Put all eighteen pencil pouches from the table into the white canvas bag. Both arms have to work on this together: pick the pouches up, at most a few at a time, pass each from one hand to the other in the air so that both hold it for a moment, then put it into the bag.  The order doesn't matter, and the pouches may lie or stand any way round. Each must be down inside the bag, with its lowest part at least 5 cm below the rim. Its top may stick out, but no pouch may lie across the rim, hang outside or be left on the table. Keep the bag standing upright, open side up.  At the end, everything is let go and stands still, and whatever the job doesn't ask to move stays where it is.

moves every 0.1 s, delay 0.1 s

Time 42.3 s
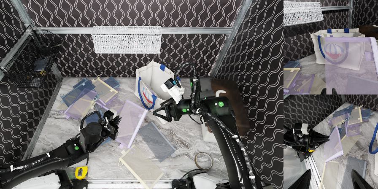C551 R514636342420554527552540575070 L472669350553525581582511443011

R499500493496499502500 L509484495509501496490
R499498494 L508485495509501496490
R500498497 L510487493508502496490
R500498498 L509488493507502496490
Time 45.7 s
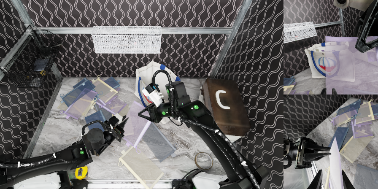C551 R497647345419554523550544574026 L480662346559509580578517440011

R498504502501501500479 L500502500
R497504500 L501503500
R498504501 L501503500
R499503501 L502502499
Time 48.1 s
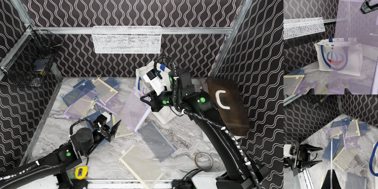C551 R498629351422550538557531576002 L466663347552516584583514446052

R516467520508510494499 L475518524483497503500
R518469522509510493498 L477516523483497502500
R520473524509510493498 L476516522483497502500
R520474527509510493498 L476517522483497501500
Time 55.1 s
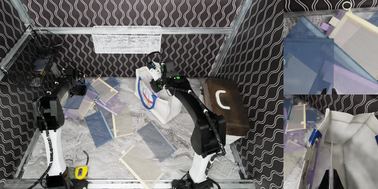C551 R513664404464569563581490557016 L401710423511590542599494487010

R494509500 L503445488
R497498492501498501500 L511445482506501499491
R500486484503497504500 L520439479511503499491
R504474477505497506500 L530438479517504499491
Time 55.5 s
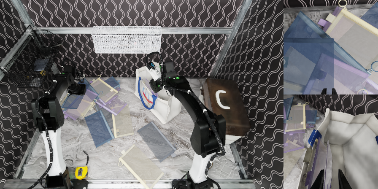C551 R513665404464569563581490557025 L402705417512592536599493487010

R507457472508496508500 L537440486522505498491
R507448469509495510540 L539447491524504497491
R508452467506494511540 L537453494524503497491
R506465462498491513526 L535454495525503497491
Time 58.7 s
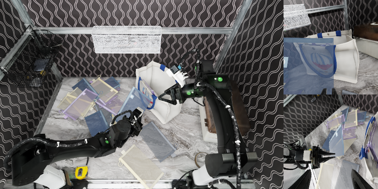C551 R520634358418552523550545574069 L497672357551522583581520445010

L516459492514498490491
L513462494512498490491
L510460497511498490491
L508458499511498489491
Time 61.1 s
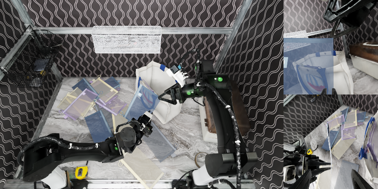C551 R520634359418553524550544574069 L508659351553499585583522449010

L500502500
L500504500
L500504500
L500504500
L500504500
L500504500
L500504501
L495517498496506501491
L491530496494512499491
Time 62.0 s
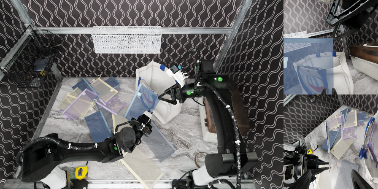C551 R520634359418553524550544574069 L508659351553498585583522448010

R488508503 L492527496494511499491
R476515507 L497512498496507497491
R467523510 L503495498499505495491
R464523511 L503492498500503495491
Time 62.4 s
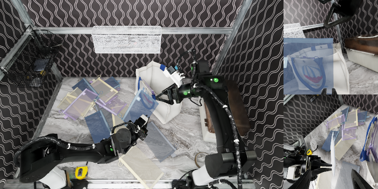C551 R516637360418553522549545574069 L505668350560505580578522441010

R466519513503503500500 L501493499500502496491
R465516514504503500500 L500493500500501496491
R477508511505503501460 L499494501500500497491
R489501509505503501460 L499497501
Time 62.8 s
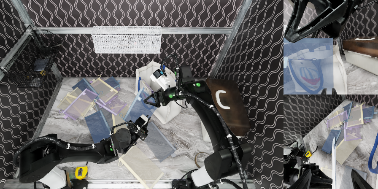C551 R504645362419554520549546574060 L506666349562503579577520439010

R498499507503503501460 L499499502
R500499503502502500470
R500500500501501500479
hold
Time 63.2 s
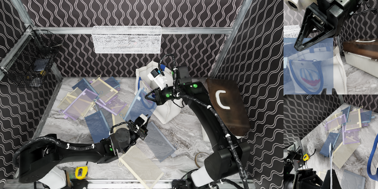C551 R503645365419553524551544574003 L505665349562502579577518439010

R500501498 L500502501
R500501498
R500501497
R500501497
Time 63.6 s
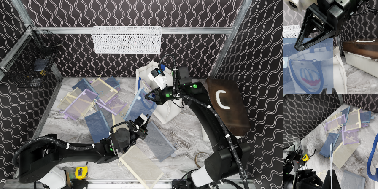C551 R503645365419553524551544574002 L505665349562502579577518439010

R500501498
R500501498
R500501498
R500501498
R500501498 L500501500500500500524
L500501500500500500524
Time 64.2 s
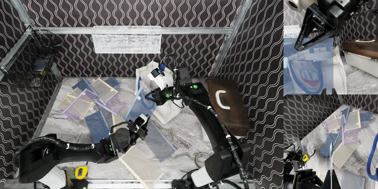C551 R503645365419553525551544574002 L505665349562502579577518439012

L500501500500500500519
hold
R499498499
R499498499
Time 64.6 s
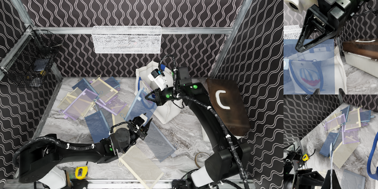C551 R503646364419554524551544573002 L505665349562502579577518439033

R501484502505503499498 L491501489
R502470505509505498498 L482501479
R504456508513508497498 L469504481496499502507
R507446512516510496498 L463502488494498503507
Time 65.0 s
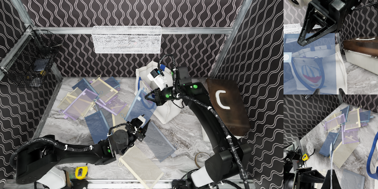C551 R503643364420554526553541574002 L502667347561504579577519439035

R509447512515511496498 L461505503490497505500
R510452513514512495498 L461516512486497509500
R511457515513513494498 L463528517484498512500
R511460517512514494498 L466534515482500514500
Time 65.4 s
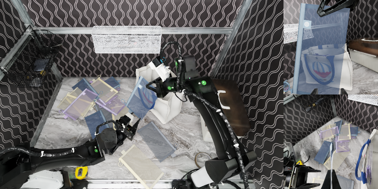C551 R504625365424550541559526576002 L489663349557508582581515443040

R512463523512515493498 L467535513481501514500
R513467526512515493499 L467532512481502513500
R516471531513515493498 L468527511482502511500
R519473534513515493499 L470520511482502510500
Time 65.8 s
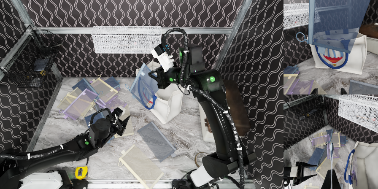C551 R506611369431546556568512573002 L476671356551527582581516444040

R523478539512514493499 L472516511483502509500
R526482544512513494498 L472515511483502508500
R530492547510512494499 L471516510483503508500
R531498549510511494499 L470517509483503509500
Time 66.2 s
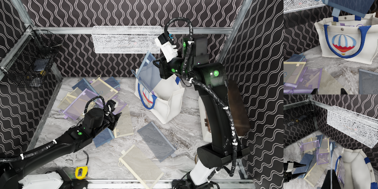C551 R511603377440542568575501566002 L465675364545543579583513446040

R530499549511509495499 L471518509483503509500
R529495549513509496499 L472520510483504510500
R520492538512506497499 L472522510482504510500
R511494528509504498499 L471522509482503510500
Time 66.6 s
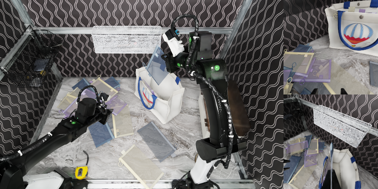C551 R520604387448540575580493559002 L453677370539556573584512447040

R505496520506503499499 L471520509482503509500
R503496516505502499499 L471520508482503509500
R504497516505503500499 L470519509482503508500
R504498515504503500499 L470520508482503508500
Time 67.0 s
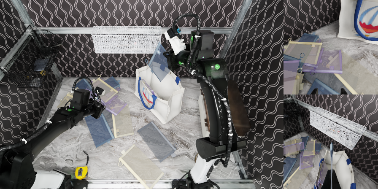C551 R521603390449538577581490558002 L441681377531569565584511448040

R503499513503503500499 L470519508482503508500
R503499509 L470519507482503508500
R502500505 L470518507482502508500
R502498502 L470519507482502508500
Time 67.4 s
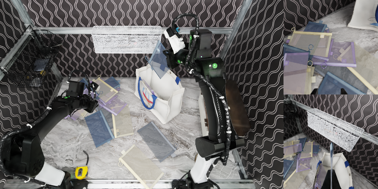C551 R521604393450536579581488557002 L430685384524580555585511448040

R502497499 L469519506481502508500
R501497498 L468520506481501508500
R501497498 L479516499484502505500
R500497498 L481515496485501505500
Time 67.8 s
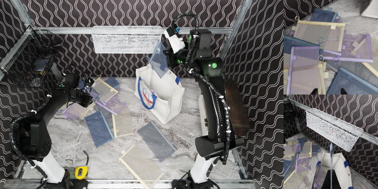C551 R522604394451536579582488556002 L419689391517588545585510449040

R500498498 L482514495485501505500
L481513499486501505500
L485512496488501504500
L488513492488501503500
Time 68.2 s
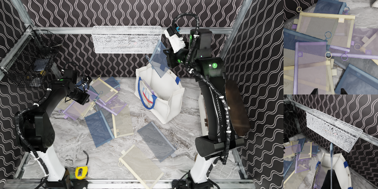C551 R522603394451535579582488556002 L413691395512592538585510449040

L491511492489501503500
L491509495490501503500
L490510495490500502500
L491510493490500502500
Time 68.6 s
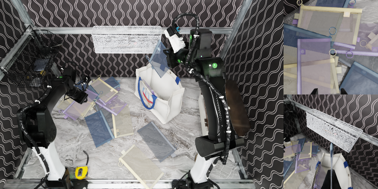C551 R522603394451535579582488556002 L410692396510594533585510448040

L492510493491500502500
L493510493491501502500
L493509493491501502500
L495508493492501501500
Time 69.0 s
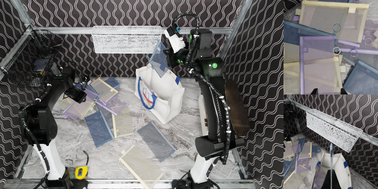C551 R522603394451535579582488556002 L407693397507595531585510448040

L498508491492501500500
L500507490493501500500
L501507490493501500500
L501507490494501500500
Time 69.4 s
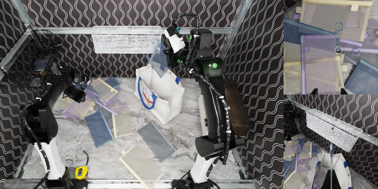C551 R522603394451535579582488556002 L406693397507595529585510448040

L501507491494501500500
L501506492495500500500
L501505494496500500500
L501502497
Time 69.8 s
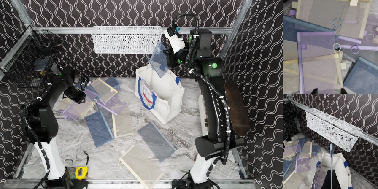C551 R522604394451536579582488556002 L406695396507597525585508448040

hold
hold
hold
hold
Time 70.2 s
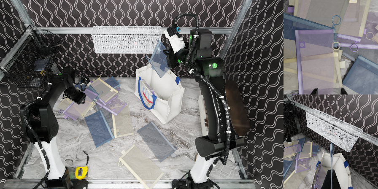C551 R522603393451535579582488556002 L406695395507597524585507448040

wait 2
R497513503498500499499 L499512498502500500500
R495526506496500497499 L497524496503500500500
R493536510495500496499 L496535494504500500500
R491535513497501496499 L495531497507500500500
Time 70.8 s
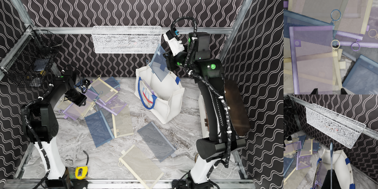C551 R522610394451541577582490557002 L406702393507598521585506447040

R489532513498500496499 L495521507511500500500
R490528513500500496499 L495513514512500500500
R491525512501501496499 L496506516511500500500
R491527512501501495499 L497504514509501500500
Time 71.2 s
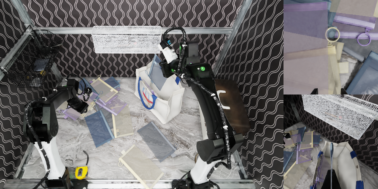C551 R519624397453550573582492557002 L406713391506597522585506448040

R491528512500501495499 L498508508506500500500
R491528512500500495499 L498512503504500500500
R492529513499500495499 L498516501
R491534514498500494499 L498517500
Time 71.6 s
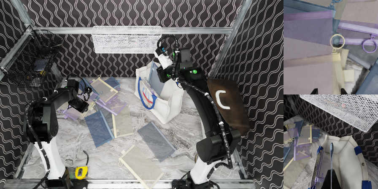C551 R517635398456556571582492557002 L405715394506596528585510448040

R490538514498500494499 L498518501
R490545515497500494499 L498520500
R490550516495500494499 L498520497
R491549516495501494499 L499520495
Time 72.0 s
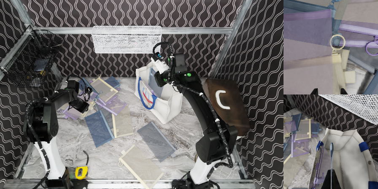C551 R516646399459561568582491557002 L405716396506595531585512448040

R491545516496500494499 L499519493497500499460
R491543513496500494499 L499519491496500499461
R491540512497500495499 L502521488494501498483
R491539511497500496499 L502521487494501498489
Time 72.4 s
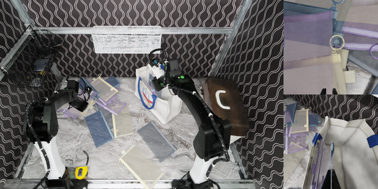C551 R514658402463566565582490557002 L405716397505594534585514449012

R492529509498499497524 L502506487494501498490
R493519508499499498524 L502492487494501498490
R494511507500499498517 L502479486494501498490
R495510506 L501465487495501498490
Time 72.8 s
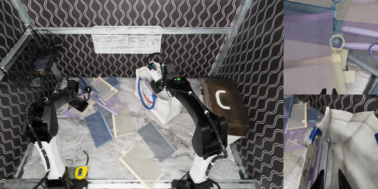C551 R514664403464568564582490557024 L405716396505595532585513448012

R498498498502498500500 L501454489
R502486491504498503500 L502444490
R505475483505497505500 L511443487506501498490
R508459477508496507500 L521445484510501496490
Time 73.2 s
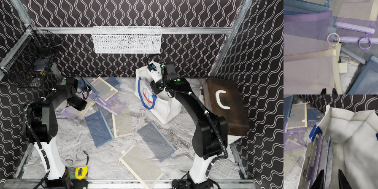C551 R514665401464568564582490557025 L405709393506597525585508447012

R507451473508495509540 L531454483513501495490
R508455470506494510540 L540465480513502493490
R505466466498491511526 L543473484514502493490
R503478461490489512506 L542474489516501492490
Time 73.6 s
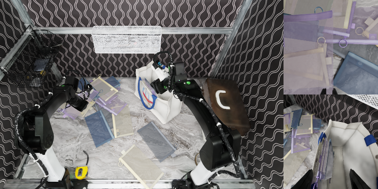C551 R517650394457559568581491558065 L413699385509594531583510446012

R501484456485486513500 L540471492518500492490
R499482452484485515500 L540468494519499491490
R498476448484485516500 L540467495520499491490
R497473445485484516500 L540467495520499491490
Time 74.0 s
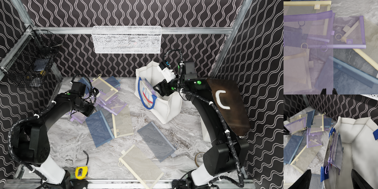C551 R520646384444561556575508565069 L426697379515591540582510444012

R496472445485483516500 L539469494520499491490
R497475444485483516500 L538468494520498492490
R497477443484483516500 L537468495520498492490
R497477442483483517500 L537467495520498491490
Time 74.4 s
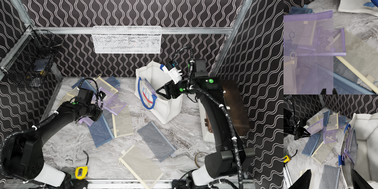C551 R521640371430559541565527571069 L439694373522584549581512443012

R495481455488487513500 L536467496520497491490
R494486468492490510500 L536467495519497490490
R494491480495493506500 L537466495520497490490
R496492487497495505500 L536465495520497489490
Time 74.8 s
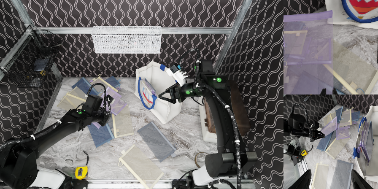C551 R521636362422556528555541573069 L452691368527577557580515442012

R496491490499496504500 L535464494520496489490
R497493493499497504500 L535463495520496488490
R497494495500498503500 L535463494520496488490
R498496497 L535463494520496487490
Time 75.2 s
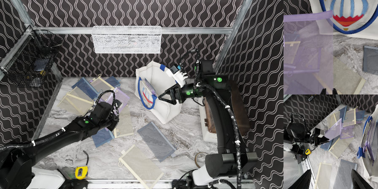C551 R520635359419554525552544574069 L464688362532569565579518441012

R499498499 L535462494519496487490
R500498499 L534461494519496486490
L534462494519496486490
L534466493518496487490
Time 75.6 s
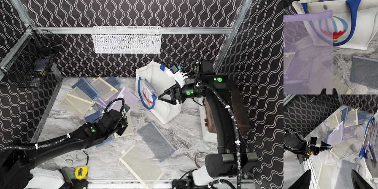C551 R520634359418553524550545574069 L477683357538558572579521442012

L535469492517496488490
L535470492517496487490
L532468493516496487490
L528466496515495486490
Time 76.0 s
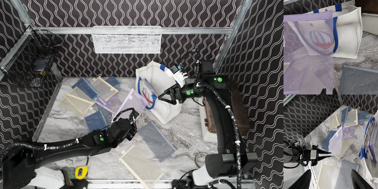C551 R520634359418553524550545574069 L489681352543547577578524442012

L523465498514495486490
L515466502511495487490
L513464502510496487490
L513464502509496488490
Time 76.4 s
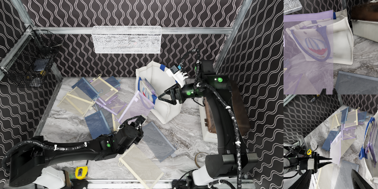C551 R520634358418553524550544574069 L495680349544540581579526444012

L515466500509497488490
L514468500508498489490
L512470500508498490490
L511469501508498490490
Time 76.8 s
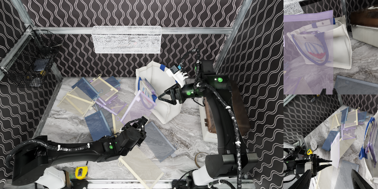C551 R520634358418553524550544574069 L499678348544535582580526446012

L512469500508498490490
L511470500507498490490
L508471501506498490490
L506471502506498491490
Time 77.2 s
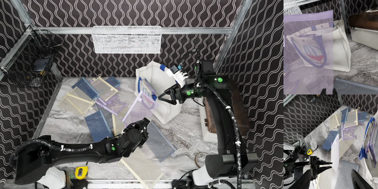C551 R520634358418553524550544574069 L501678347545532583580526446012

L504472503505498491490
L504473502505498491490
L504474502505499492490
L504475502505499492490
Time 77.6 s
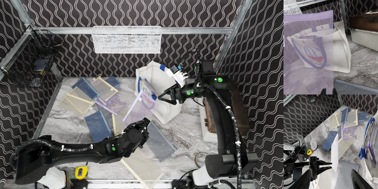C551 R520634358418553524550544574069 L502677347545531584581526447012

L503477502504499493490
L501482501503499494490
L500489500502499496490
L499493499
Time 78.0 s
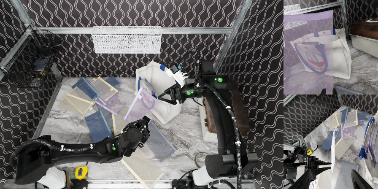C551 R520634359418552524550544574069 L503672348546526585583523449012

L498496499
L498497500
L498498500
hold
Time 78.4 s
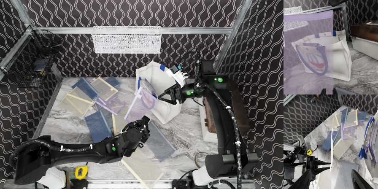C551 R520634359418553524550544574069 L503671348546524586583523449012

hold
L499503500
L499503500
L500503500
L500503500
L500503500
L500503500
R488508504 L500503500
R476516507 L500503500
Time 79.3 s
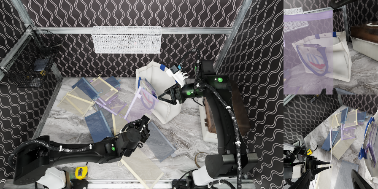C551 R520634359419553525551544574069 L503670348546524586583522449012

R467522510 L500503500
R463522513 L500503499
R464519517 L500503499
R463518518503502500500 L500503499
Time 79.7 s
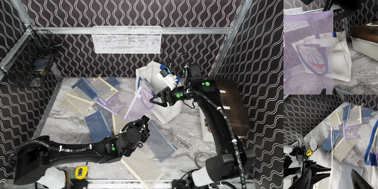C551 R510642360419554522550546574069 L503670348546524586583522449012

R475511515503502501460 L499503500
R486505512503502501460 L499502500
R495503510501503500460 L500502500
R497504507500502500470 L500502499
